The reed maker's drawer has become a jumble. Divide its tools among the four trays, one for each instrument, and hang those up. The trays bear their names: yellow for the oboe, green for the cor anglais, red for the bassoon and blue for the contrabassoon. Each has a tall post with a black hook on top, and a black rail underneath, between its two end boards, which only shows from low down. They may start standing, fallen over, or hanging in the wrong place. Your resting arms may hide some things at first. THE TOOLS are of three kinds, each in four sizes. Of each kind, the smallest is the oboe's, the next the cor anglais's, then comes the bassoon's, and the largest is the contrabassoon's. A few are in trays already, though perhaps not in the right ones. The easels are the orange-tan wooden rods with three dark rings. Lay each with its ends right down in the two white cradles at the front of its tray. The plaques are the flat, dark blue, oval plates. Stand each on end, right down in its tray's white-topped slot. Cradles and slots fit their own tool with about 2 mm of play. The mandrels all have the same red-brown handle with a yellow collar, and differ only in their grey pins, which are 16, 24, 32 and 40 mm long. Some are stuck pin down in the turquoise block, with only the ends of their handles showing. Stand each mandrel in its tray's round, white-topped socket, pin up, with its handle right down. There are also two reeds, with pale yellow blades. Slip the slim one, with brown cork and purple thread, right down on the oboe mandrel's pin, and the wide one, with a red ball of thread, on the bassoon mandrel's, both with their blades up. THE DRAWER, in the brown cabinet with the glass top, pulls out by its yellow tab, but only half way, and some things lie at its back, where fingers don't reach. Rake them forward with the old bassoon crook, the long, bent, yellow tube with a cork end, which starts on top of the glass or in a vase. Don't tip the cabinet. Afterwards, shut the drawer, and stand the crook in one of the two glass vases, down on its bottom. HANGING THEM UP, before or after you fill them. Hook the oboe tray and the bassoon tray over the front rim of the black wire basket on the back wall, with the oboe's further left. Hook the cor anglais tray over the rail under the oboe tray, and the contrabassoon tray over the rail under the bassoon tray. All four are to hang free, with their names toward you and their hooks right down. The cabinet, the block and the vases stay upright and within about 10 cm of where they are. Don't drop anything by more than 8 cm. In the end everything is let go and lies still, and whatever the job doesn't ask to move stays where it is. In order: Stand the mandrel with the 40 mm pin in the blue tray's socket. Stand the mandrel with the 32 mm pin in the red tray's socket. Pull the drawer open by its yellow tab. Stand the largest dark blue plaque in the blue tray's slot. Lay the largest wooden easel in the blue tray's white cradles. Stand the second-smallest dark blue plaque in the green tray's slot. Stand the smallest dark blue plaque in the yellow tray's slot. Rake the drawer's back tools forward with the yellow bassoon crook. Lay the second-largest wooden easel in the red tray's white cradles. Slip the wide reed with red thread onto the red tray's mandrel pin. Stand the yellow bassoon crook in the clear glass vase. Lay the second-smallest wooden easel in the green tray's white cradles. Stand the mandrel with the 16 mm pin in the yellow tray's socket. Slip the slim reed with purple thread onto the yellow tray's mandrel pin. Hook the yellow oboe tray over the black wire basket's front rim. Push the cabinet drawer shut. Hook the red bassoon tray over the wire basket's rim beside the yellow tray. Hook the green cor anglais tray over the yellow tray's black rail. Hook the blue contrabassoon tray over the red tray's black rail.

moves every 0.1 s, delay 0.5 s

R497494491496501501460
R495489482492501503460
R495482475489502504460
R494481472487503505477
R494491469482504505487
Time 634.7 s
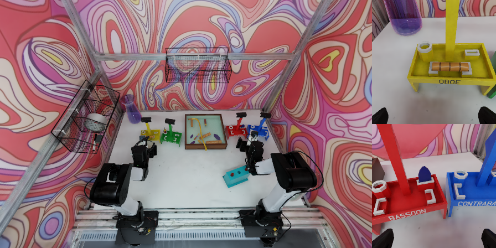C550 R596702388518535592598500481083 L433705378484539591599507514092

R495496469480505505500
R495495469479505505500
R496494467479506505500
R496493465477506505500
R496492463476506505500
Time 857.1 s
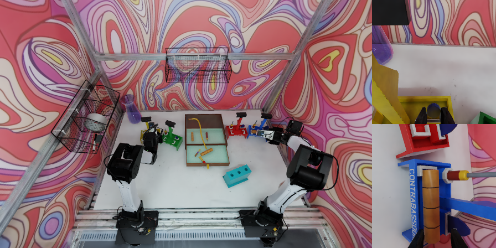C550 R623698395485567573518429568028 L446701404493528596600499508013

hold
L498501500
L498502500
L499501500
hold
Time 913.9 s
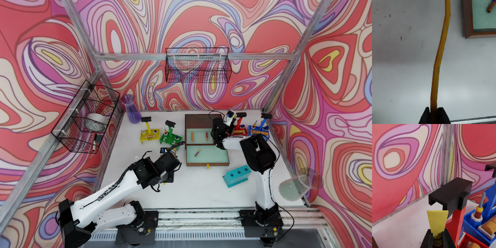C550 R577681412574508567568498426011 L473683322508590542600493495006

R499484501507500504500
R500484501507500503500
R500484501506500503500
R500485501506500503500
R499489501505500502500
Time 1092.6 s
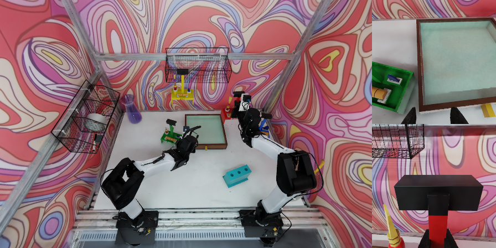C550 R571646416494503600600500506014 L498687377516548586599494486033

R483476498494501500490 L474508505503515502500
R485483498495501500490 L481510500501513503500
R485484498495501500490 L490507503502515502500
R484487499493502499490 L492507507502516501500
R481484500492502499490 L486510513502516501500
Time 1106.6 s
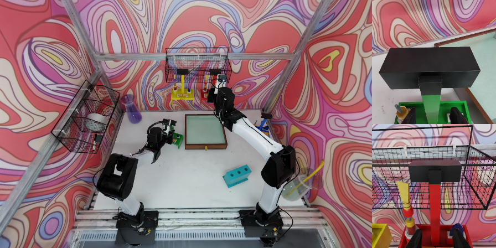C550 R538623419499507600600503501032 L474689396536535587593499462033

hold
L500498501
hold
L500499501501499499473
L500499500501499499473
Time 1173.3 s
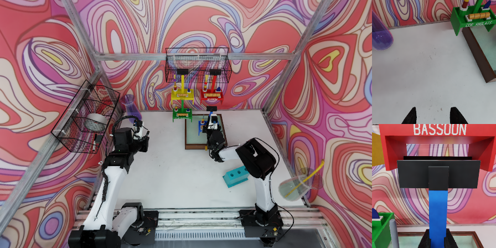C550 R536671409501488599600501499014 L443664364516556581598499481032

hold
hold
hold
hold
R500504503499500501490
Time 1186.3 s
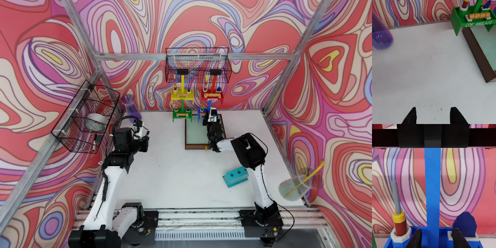C550 R537677427498487599600502502033 L443664364516556581598499481032

R500474488505501503500
R500473491506501503500
R500472493506502503500
R500472493506502503500
R500473494505501503500
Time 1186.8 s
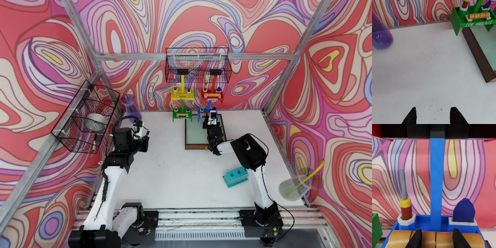C550 R537679423498488599600501503033 L443664364516556581598499481032

R499474494505501503500
R499477495504501502500
R500486496503501501500
R500496499
R501503500
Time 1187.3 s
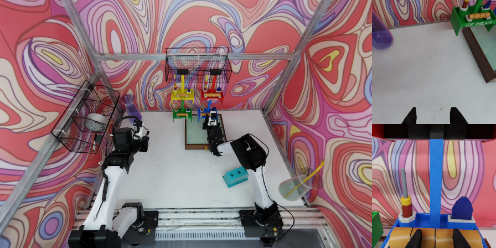C550 R537678422498487599600501502033 L443664364516556581598499481032

R500504501
R500504501
R500504501
R500504501
R500504501
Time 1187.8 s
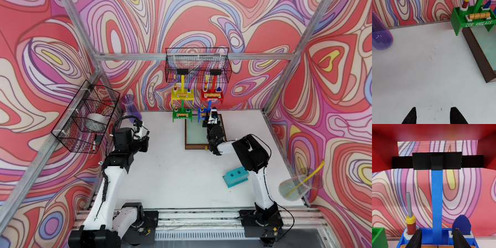C550 R536671421499482598600504501033 L443664364516556581598499481032

R500504501
R500503501
R500503501
R500504488
R500503477
R500500471
R498486478503500502500
R500477481506500504500
R502478483506501504500
R502484483504501503500
R501485485504501503500
R500485486504500503500
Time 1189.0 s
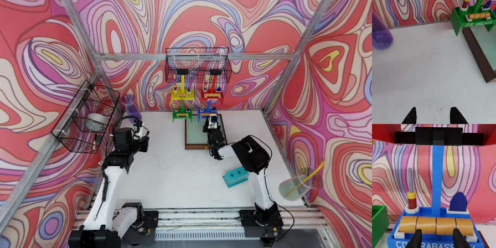C550 R536677414498488599600500502033 L443664364516556581598499481032

R501485488504501503500
R501486488504501503500
R501486488503501503500
R501487489503500502500
R501486493503500502500
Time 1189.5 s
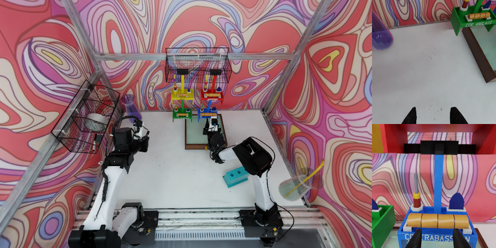C550 R536676409498486599600501502033 L443664364516556581598499481032

R501486496504500502500
R500488497503500502500
R500489497503500502500
R500489497503500502500
R500490498503500502500
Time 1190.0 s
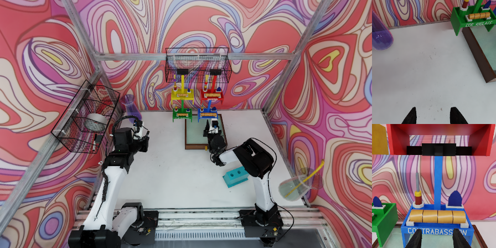C550 R536675406499486599600501502033 L443664364516556581598499481032

R500493498
R500497499
hold
hold
hold
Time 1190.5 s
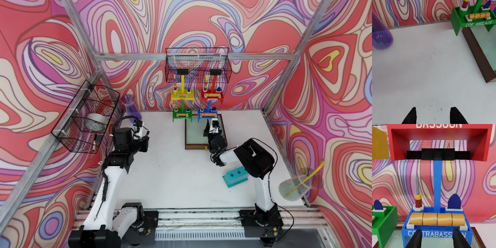C550 R536673405499484599600502502033 L443664364516556581598499481032

hold
hold
hold
hold
hold
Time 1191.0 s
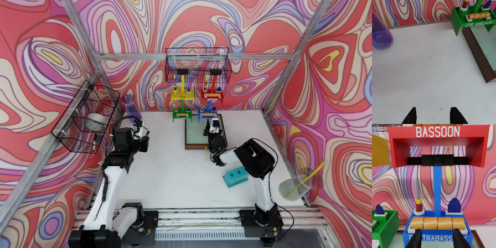C550 R536672405499483599600503502033 L443664364516556581598499481032

hold
hold
hold
hold
hold
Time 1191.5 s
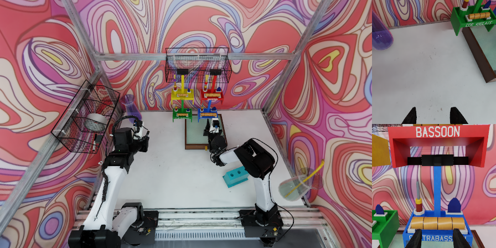C550 R536672405499483599600503502033 L443664364516556581598499481032

hold
hold
hold
hold
hold
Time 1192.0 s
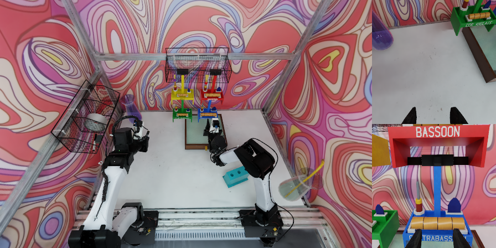C550 R536672405499483599600503502033 L443664364516556581598499481032

done
